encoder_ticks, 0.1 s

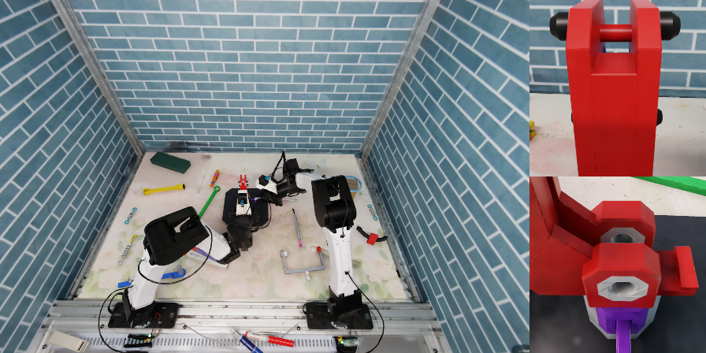R joints 14 132 91 -32 -59 -71, 418 -48 54, -6 87 -49, 100 8 1, 12. L joints -56 124 50 74 -59 0, 374 7 129, 100 5 1, 5 -100 1, 22. Camera -151 -63 861, 65 -1 -76, 0 -100 1
2211,3545,3086,1681,1377,1244,12,1413,3454,2621,2891,1376,2052,22

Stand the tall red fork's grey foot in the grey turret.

2225,3548,3082,1709,1375,1263,0,1415,3454,2618,2883,1386,2047,10
